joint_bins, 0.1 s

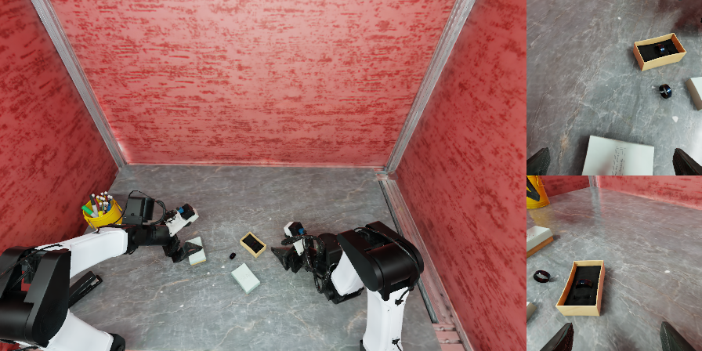R joints 19 112 22 70 -29 -5, 338 -99 56, 61 73 -30, 76 -65 -5, 63. L joints -3 88 44 -10 38 43, 337 177 92, 41 -64 -65, -86 -51 -3, 95. Camera -117 -52 815, 71 1 -71, 2 -100 0

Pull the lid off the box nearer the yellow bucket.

128 130 130 129 127 128 170 131 132 130 125 130 135 255
